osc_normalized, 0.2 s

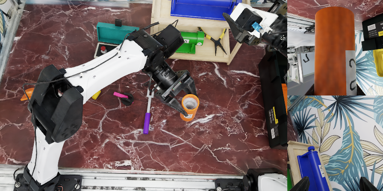R 368 -184 400, 77 63 -7, 42 -42 80, 65. L 207 -108 178, -56 -68 -48, 71 -69 14, 46. Camera -49 19 822, 41 0 -91, 2 -100 1

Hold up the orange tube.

[-0.065, 0.060, -0.159, 0.072, 0.067, 0.088, -0.50, 0.128, 0.083, 0.090, -0.076, -0.075, 0.093, 1.00]
